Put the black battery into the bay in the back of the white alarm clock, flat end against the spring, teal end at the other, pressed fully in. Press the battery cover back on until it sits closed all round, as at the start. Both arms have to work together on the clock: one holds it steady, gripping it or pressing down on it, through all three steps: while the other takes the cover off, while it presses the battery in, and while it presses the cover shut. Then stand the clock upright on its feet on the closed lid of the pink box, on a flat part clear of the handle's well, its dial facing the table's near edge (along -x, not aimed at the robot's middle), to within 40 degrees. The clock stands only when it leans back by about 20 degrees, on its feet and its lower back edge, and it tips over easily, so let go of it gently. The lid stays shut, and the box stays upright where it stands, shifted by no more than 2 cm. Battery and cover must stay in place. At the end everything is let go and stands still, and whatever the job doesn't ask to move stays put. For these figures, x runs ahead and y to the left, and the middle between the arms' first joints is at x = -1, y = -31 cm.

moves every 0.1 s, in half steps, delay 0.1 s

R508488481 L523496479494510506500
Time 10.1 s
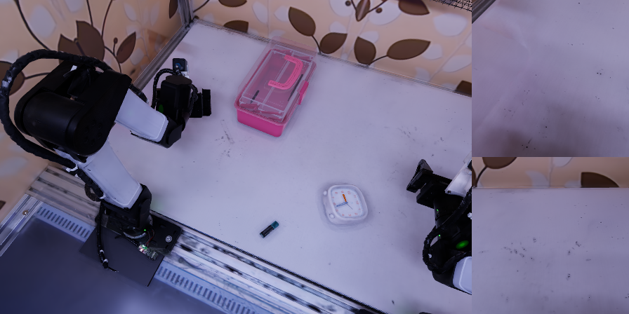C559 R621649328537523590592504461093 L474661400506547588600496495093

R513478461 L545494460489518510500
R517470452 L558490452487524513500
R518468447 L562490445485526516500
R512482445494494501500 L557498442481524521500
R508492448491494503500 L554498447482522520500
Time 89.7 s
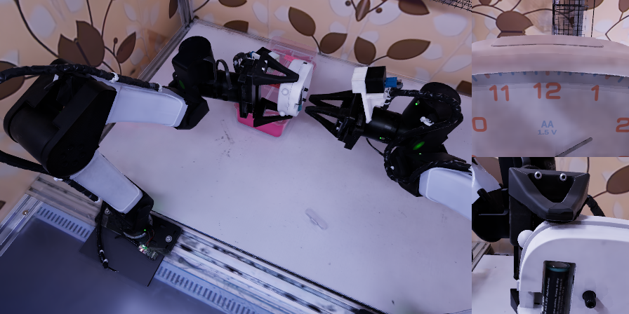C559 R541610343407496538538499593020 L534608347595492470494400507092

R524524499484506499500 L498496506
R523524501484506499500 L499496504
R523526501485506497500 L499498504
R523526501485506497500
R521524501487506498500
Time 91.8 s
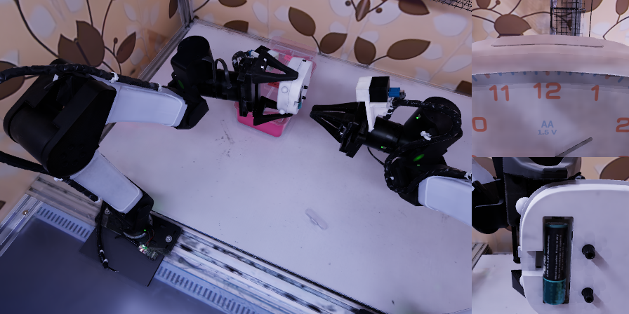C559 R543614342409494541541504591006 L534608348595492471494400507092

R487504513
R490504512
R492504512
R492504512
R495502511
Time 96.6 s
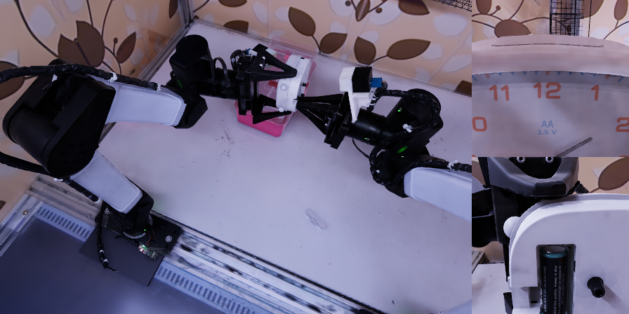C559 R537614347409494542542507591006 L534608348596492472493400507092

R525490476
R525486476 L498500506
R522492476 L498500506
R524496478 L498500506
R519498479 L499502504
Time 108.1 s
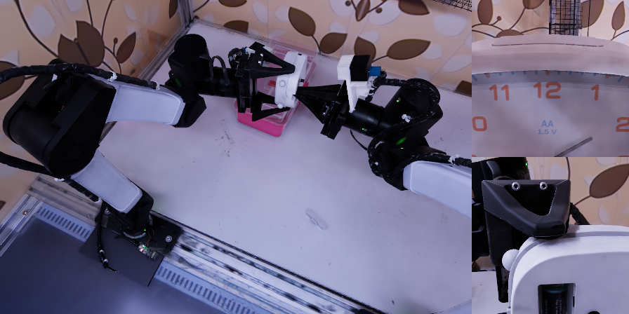C559 R535610350411493545544505589000 L533608352597492478493401507092

R479510496 L505498474503512499490
R479508496 L505498474503512499490
R479508496 L505498474503512499490
R479508496 L505498474503512499490
R480508494 L505498474503512499490
R487508491 L505498474503512499490
R493508488 L505498474503512499490
R500508486 L505498474503512499490
R506506483 L505498474503512499490
R512506477 L506498473503512499490
R519506474 L505498474503512499490
R524506475 L505498477503510499490
R527504477 L501498484503508499490
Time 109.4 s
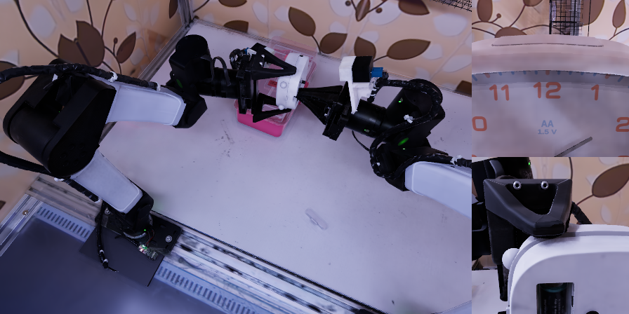C559 R537610349410493543543505590000 L534608350596492475493400507092

R534504474498498499500 L498498492
R534506470
R536504471502498497500 L497496508
R531500477 L498496513500494500490
R525496476 L499498516500492500490
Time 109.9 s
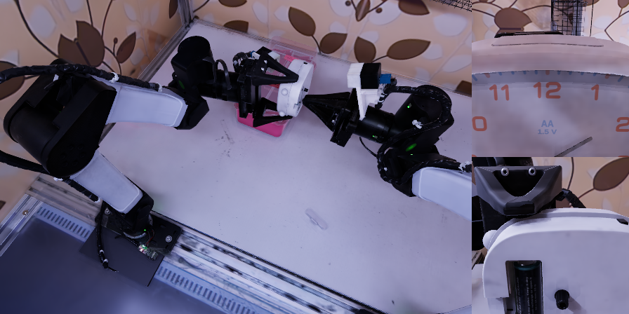C559 R540612347410495544543506590000 L534608346595492468494400506092

R523496472 L499498516500492500490
R526498471 L500498514500492500490
R528496471504496498500 L501498513498494499490
R526496471504496498500 L501498510497494501490
R520494473504496498500 L502500508
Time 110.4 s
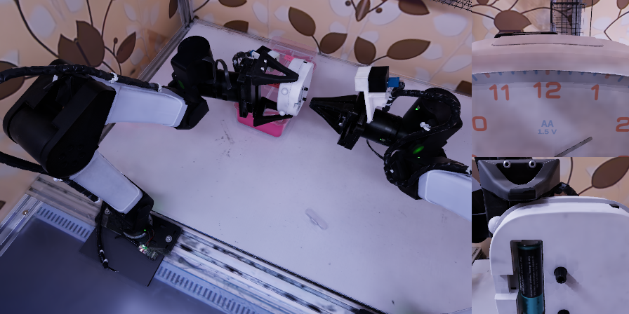C559 R543612345410495543543505590000 L534608347595492470493400506092

R516496475 L500500507
R514496478 L499500504
R513498480
R512498482
R512496482
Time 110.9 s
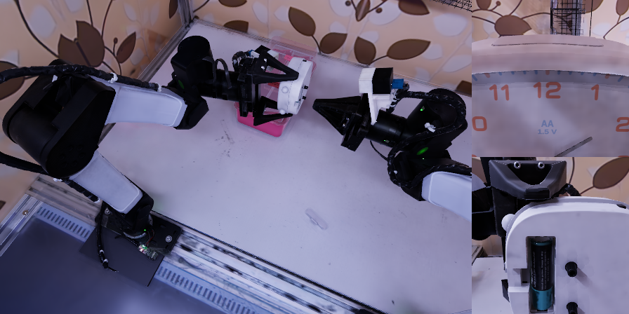C559 R544612344410495543543504590000 L534608348596492472494400506092

R512496482
R510496485
R504496491
R501500496
hold
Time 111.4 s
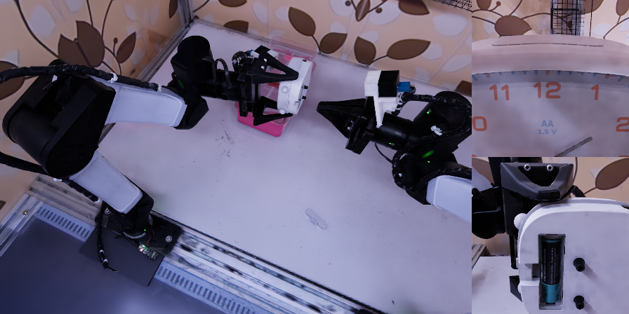C559 R545611342409495542541503591000 L534608348596492472494400507092

hold
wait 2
R516512486494504491514
R533526471486504481510
R531540463476506470507
R520552463468506465500
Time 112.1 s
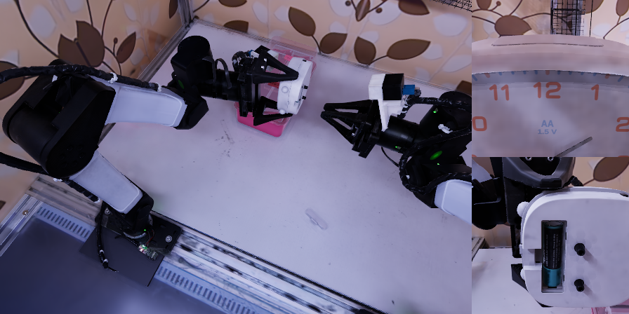C559 R550612339411502545545503589011 L534608348596492472494400507092

R504568464460506462500
R504574469458508458500
R504576469457510456500
R501572465457508456500
R501568462460508455500
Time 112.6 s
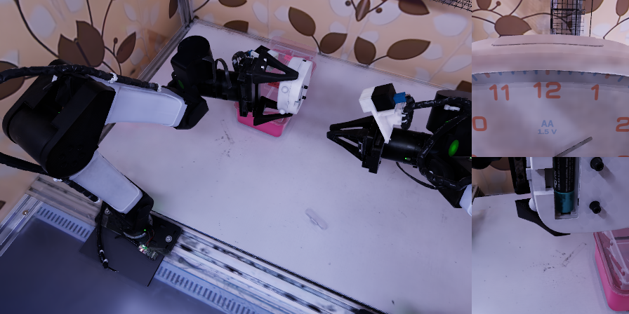C559 R551622333417533545551511585011 L534608348596492472494400507092

R503564462460508455500
R505560460463510454500
R506556461463510454500
R508554462463510454500
R511550464465510455500
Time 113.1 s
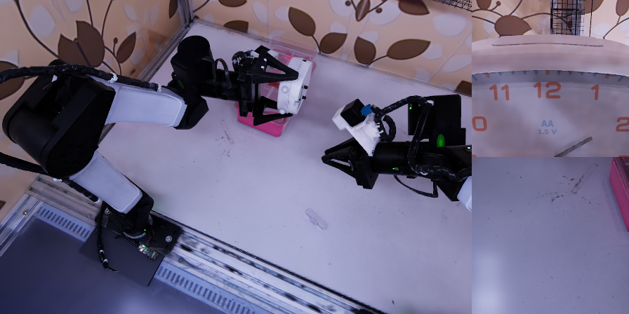C559 R551633326431562538558516580011 L534608348596492472494400507092

R512552467465510455500
R512558467461512453500
R510562466458512454500
R513562465458514454500
R516560465460516455500
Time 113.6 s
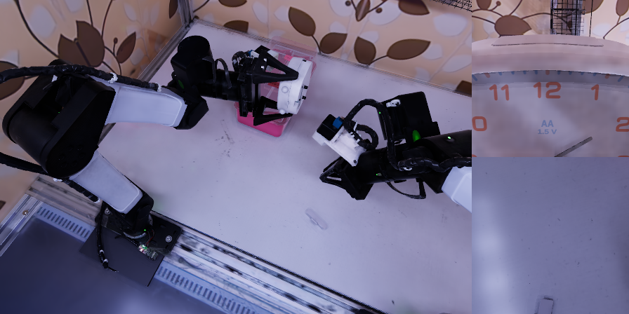C559 R551642319452584525565514575011 L534608348596492472494400507092

R516556465461516453500
R514556464461516453500
R513552465465514455500
R513540473472512465500
R513534480479510474500
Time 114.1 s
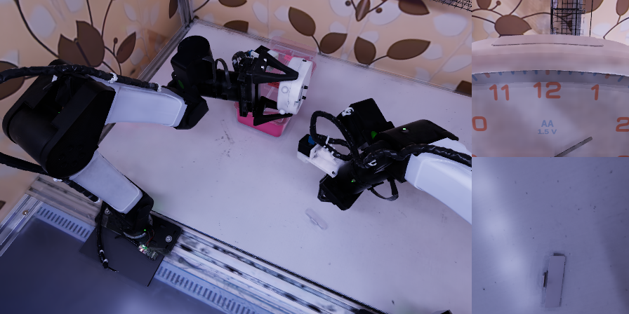C559 R552652313476597508572512568011 L534608348595492471494400507092

R509528487484510480500
R504528491486508484500
R498526492488504485500
R499524490489504488500
R499524490489504488500
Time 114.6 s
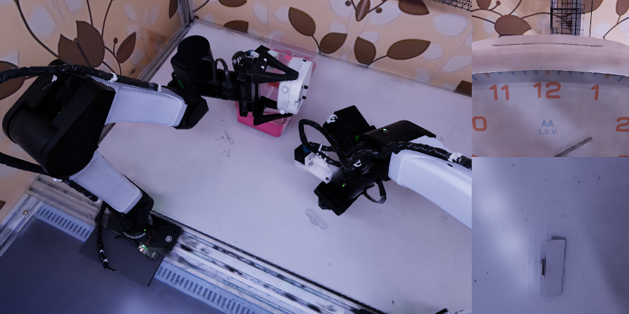C559 R553656312484599503575510565011 L534608348595492471494400507092

R499524490489504488500
R500528488489502488500
R499524490489502491500
R501518491491502492500
R501514491493502493500
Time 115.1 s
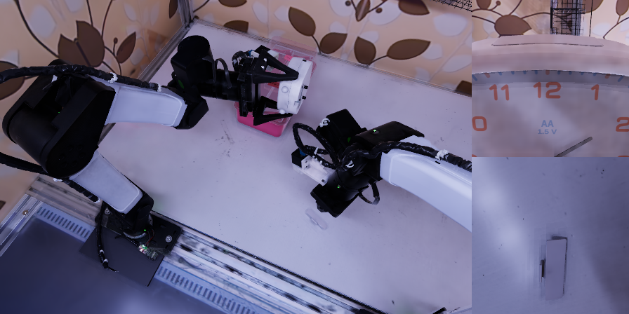C559 R553658312487599501576509564011 L534608348595492471494400507092

R499514490493502493500
R498512492493500493500
R498512492493500493500
R500510493493500496500
R499504497
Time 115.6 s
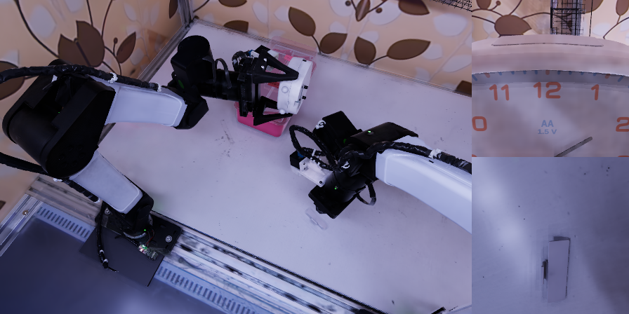C559 R553660311489599499576509564011 L534608348595492471494400507092

hold
hold
hold
hold
hold
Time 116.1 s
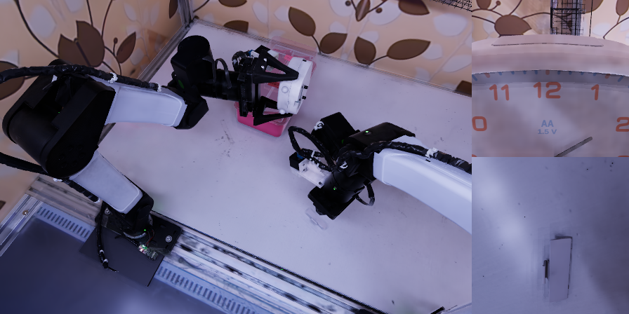C559 R553660311489599499577509563011 L534608348595492471494400507092

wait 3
R501516496497500498500
R498530492
R498530492495500497500
R500534488495502497500
R502534489495502497500
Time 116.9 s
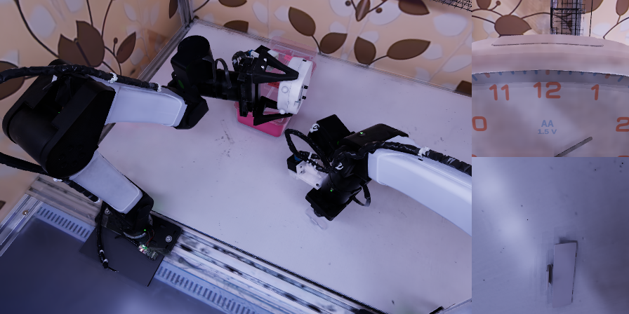C559 R552662310490599496576510564011 L534608348595492471494400507092

R502536487495502497500
R502534487
R503526488
R504522491
R504522493
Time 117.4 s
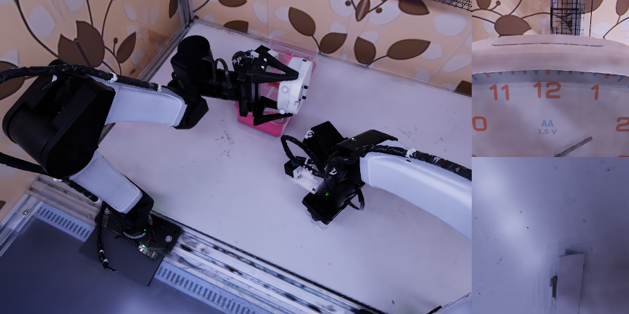C559 R552666309491599495577510563011 L534608348595492471494400507092

R503526492
R504530491
R504524491
R505518492
R504512493
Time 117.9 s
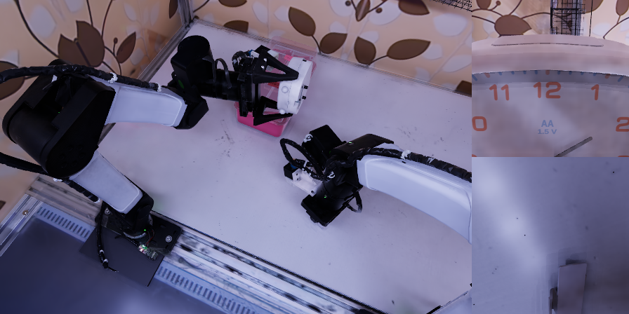C559 R551669309491599495577510563011 L534608348595492471494400507092

R505512492
R505512492
R507512490
R505510492
R503506495
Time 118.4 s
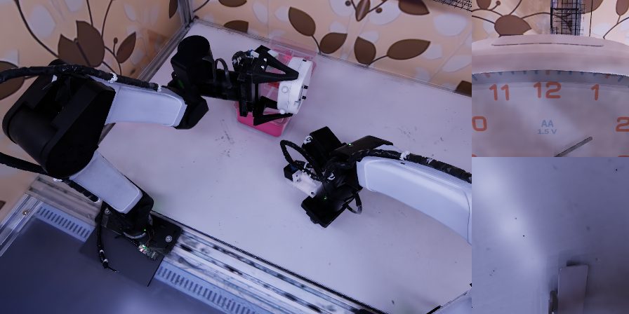C559 R552670308491599495577510563011 L534608348595492471494400507092

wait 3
R500500500
R501502503
R499506502
R499510502
R499514502
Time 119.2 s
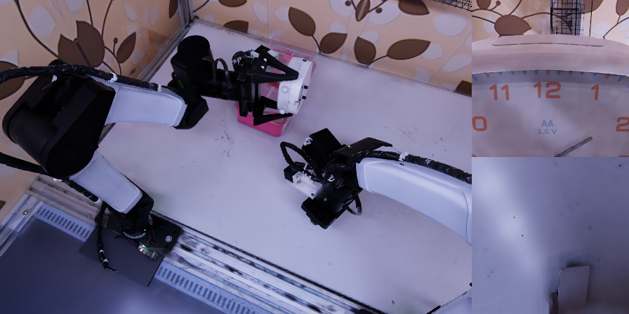C559 R552671309491599495577510563011 L534608348595492471494400507092

R500516500
R497514501
R497512501
R497510501
R497510501
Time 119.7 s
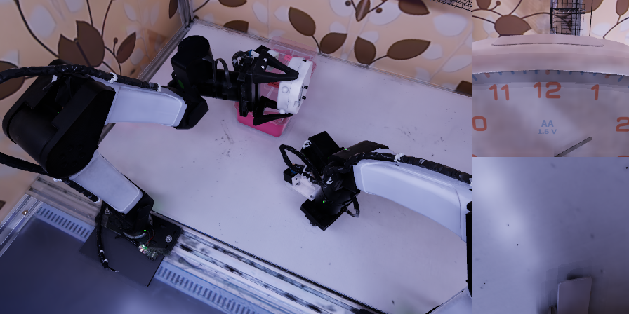C559 R552673308491599495577510563011 L534608348595492471494400507092

R498506499
R497504501
R498504499
R498504499
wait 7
R501502498498500499489
R501502498498500499489
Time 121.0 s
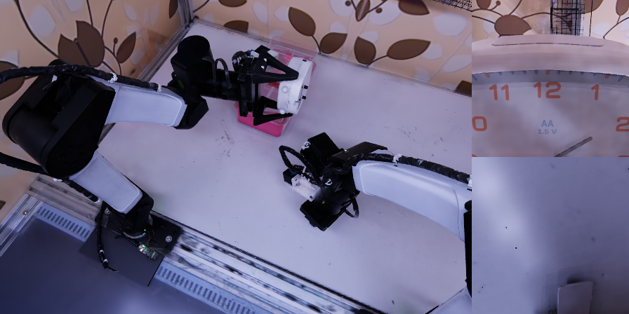C559 R552674308492600495577509563006 L534608348595492471494400507092

R499502497497500501495
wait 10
R500494500
R500486500
R499478502
R501472503
R501464503
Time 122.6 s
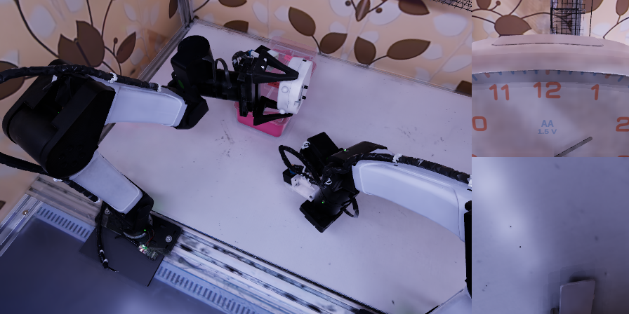C559 R552673308492599493577510563001 L534608348595492471494400507092

R500458507
R497460512
R497464512506500502500
R497468512506500502500
R497470512508500503500
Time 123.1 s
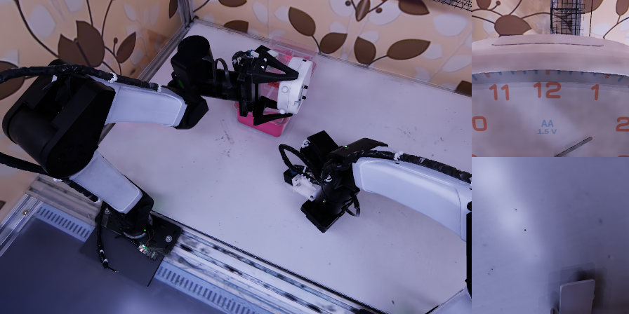C559 R552672307493599491577511562001 L534608348595492471494400507092

R496470514508500503500
R495470516507500504500
R495472516507500504500
R496478509507500504500
R499486504
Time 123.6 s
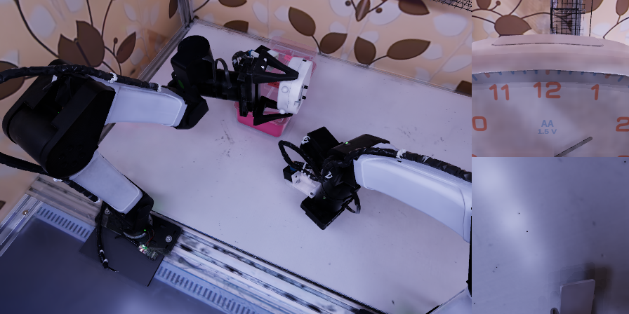C559 R551669308492599494577510563001 L534608348595492471494400507092

R502494501
hold
hold
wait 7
R500470507507500507500
R497438515516498515500
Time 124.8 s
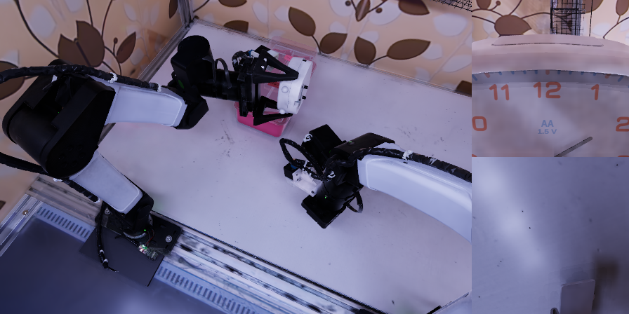C559 R551668308492599494577510563001 L534608348595492471494400507092

R496420524527498525500
R492412531533498533500
R489422531535496537500
R486436529533494538500
R485446526533494538500
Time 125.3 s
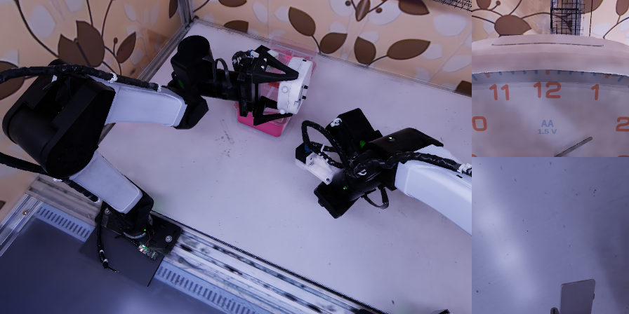C559 R552652313476596515575509565001 L534608348595492471494400507092

R484446528533494541500
R482442531535492542500
R480438535539492542500
R478434538541490543500
R476434537541490543500
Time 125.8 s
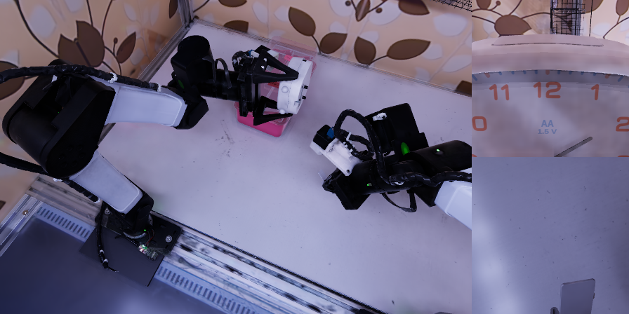C559 R552642318456583533572511568001 L534608348595492471494400507092

R477430540541490543500
R478426538544490543500
R478424538544490543500
R479420536545490544500
R479416539545490544500
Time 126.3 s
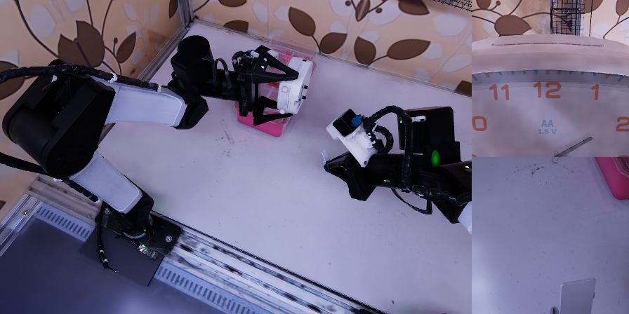C559 R551632324439562549568510572001 L534608348595492471494400507092

R480414537547490545500
R482412536547492545500
R483408534547490545500
R482404536549490546500
R480400537549490546500
